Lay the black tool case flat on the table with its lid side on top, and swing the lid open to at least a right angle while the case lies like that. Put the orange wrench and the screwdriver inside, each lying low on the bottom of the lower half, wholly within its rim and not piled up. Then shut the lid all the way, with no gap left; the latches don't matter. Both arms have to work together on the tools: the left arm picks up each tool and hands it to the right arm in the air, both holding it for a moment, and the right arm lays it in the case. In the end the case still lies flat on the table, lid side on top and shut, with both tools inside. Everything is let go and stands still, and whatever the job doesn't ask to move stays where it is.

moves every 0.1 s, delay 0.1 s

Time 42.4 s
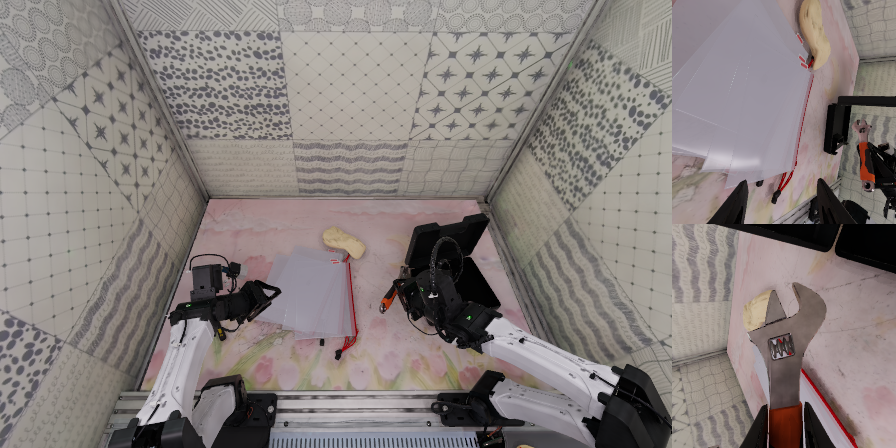C551 R543684349465562570537578449024 L458685340560563549562425523050

R556518491484513479490 L465522476492492525500
R556518492484513478490 L465522475492492525500
R555519496483512478490 L464522475491492525500
R554520498483512477490 L464523474491491525500
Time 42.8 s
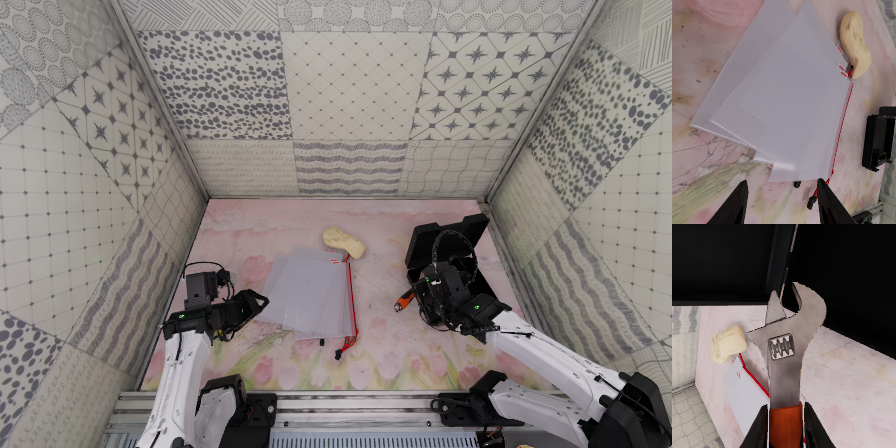C551 R557689349485575564541563434024 L449688335540576551575441529050

R553520499483511478490 L463525473490491525500
R552519500483511478490 L463526472490491525500
R552518501483511478490 L463528470489490525500
R551517501483511478490 L462529470489490525500
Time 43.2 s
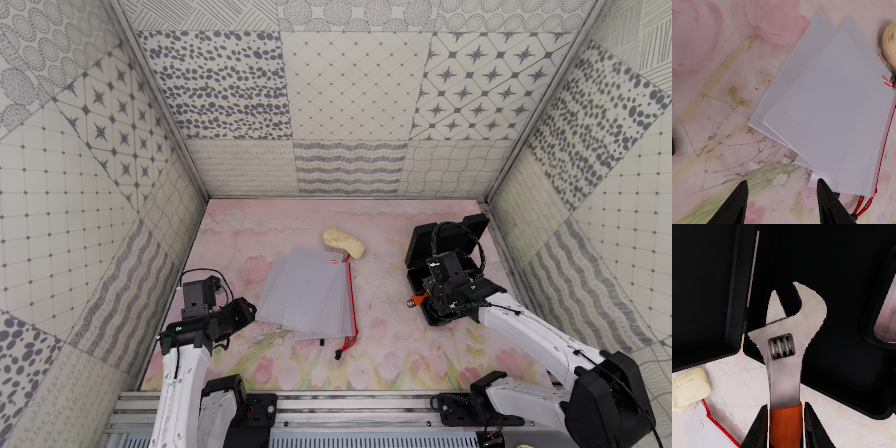C551 R570695353506585552542545421024 L440691330518583552584459536050

R538510497487508483490 L472523476490492518500
R536508495488507483490 L474522477490493517500
R535507494488507484490 L475519479491494516500
R537508495488507484490 L476520478491494516500
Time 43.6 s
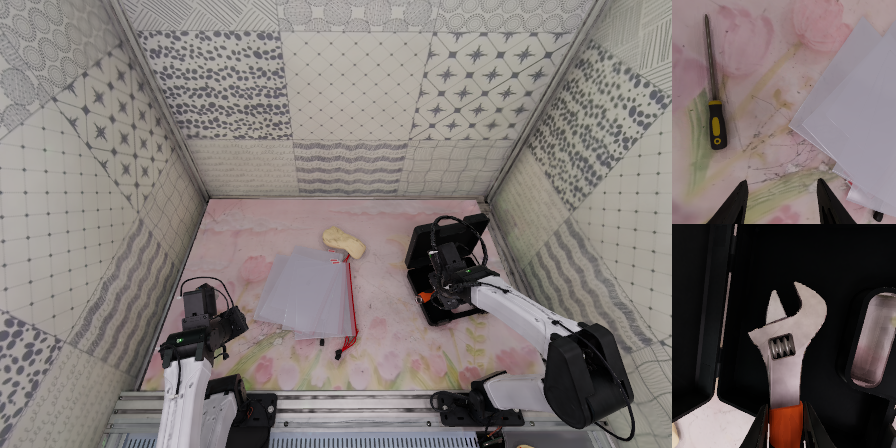C551 R580700356520588543541532415024 L432694326499586551587475543050

R531505492489506486490 L482517481492495512500
R527503490490505487490 L484516482492495511500
R524501490490505488490 L485516483492496510500
R525502490490505488490 L486516483492496509500
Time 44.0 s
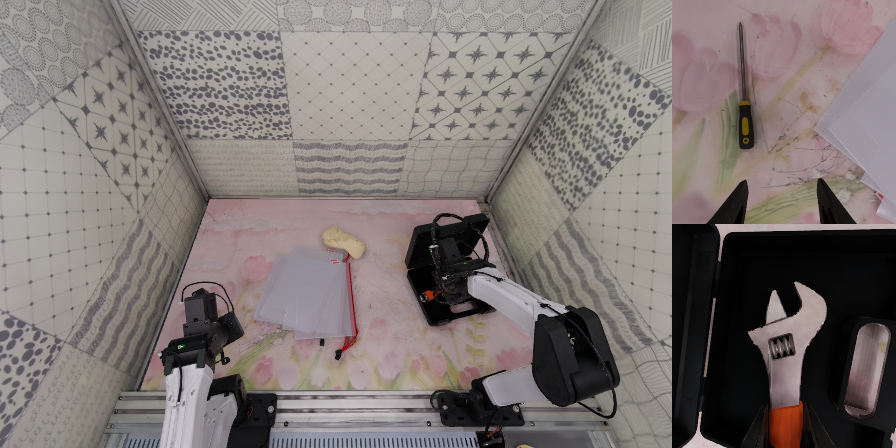C551 R585703358528588537539525411024 L428696324488586549587485547050

R525503488490505488490 L487514484493496508500
R524502487490505488490 L488514485493497508500
R523501487490505489490 L489514485493497508500
R522500488491505489490 L489514485493497507500
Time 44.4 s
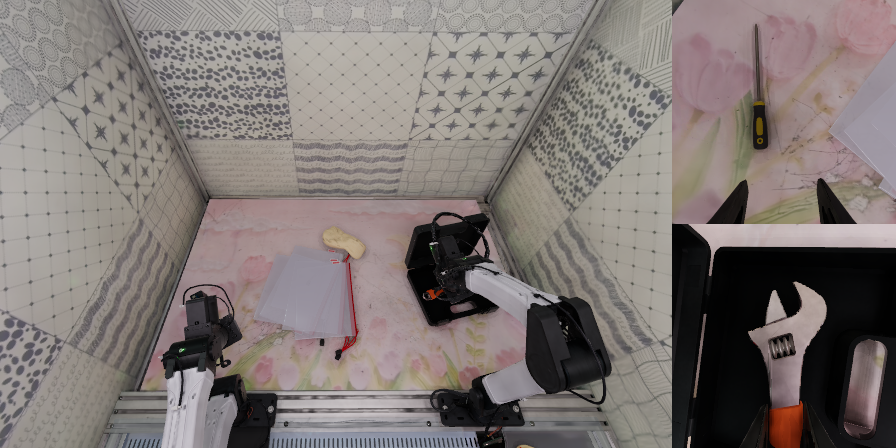C551 R589705359533588533538520409024 L425698322482586548587491549050

R522500487491505489490 L489513485493497507500
R519499486491504490490 L491512487494497506500
R517498485491503491490 L493512488494498505500
R515497484492502492490 L495511489494498503500
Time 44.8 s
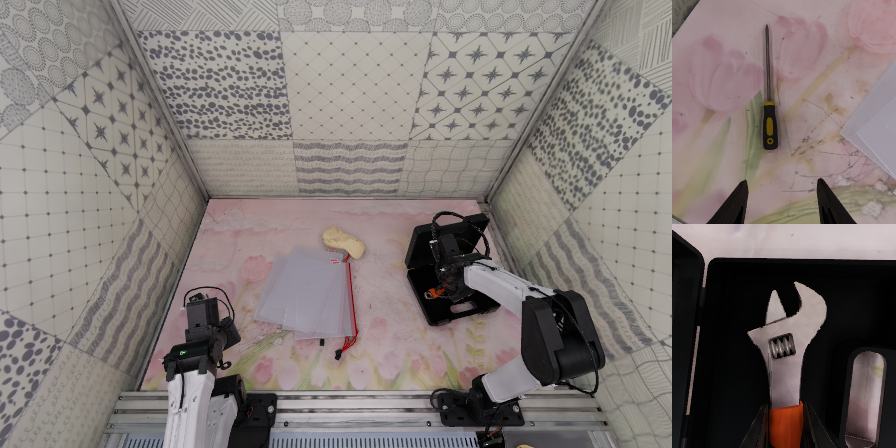C551 R591706360537588531536517408024 L423698321478585547586495550050

R514496484492502492490 L495511489494498503500
R514497483492502492490 L496510490494498503500
R514497483492503492490 L496511490494499502500
R512498484493503493490 L497509491495499502500
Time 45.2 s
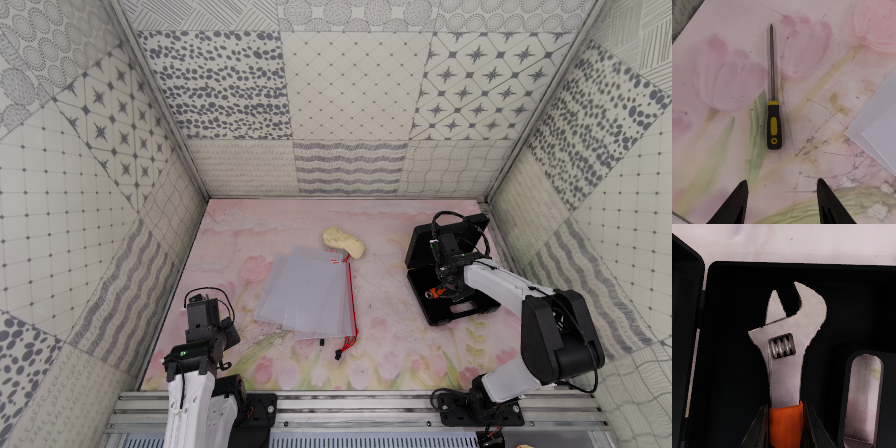C551 R592705360538587530536516408024 L423699320476586546586497551050

R510499486494502495490 L498507493496499501500
R506500488495501497490 L498503495
R503501491496501499490 L499501498
R501501494
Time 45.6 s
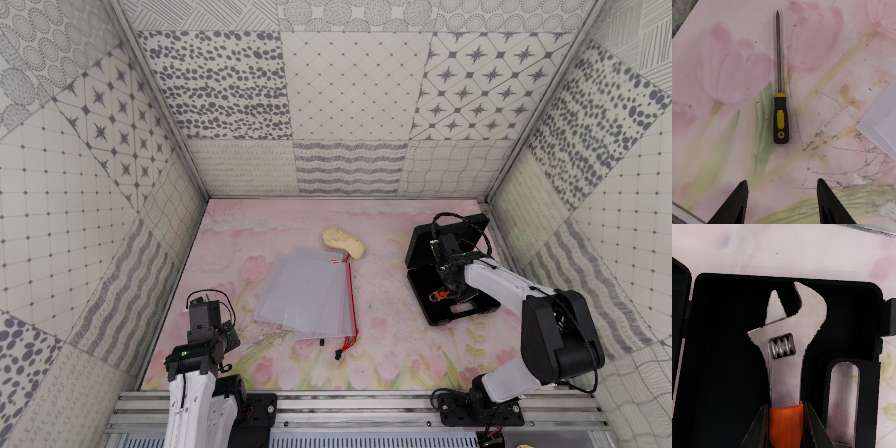C551 R594705358543586526536510407024 L422701318475587542586500551050

R500500498
hold
hold
hold
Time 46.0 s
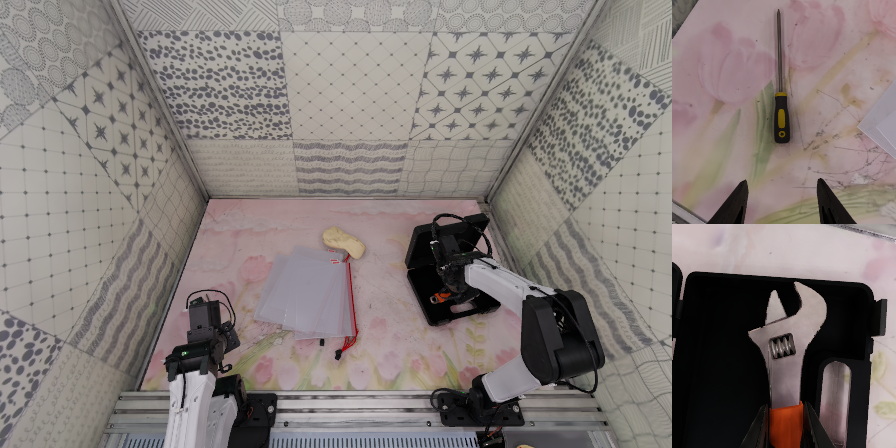C551 R595705356544587524536508407024 L422701318475587542586500551050

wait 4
R498507506 L496508507
R497514512500501500490 L492517513500499500500
R496521514 L489524519
R496523513 L490522524503500500500
R497517509 L492511524507501500500
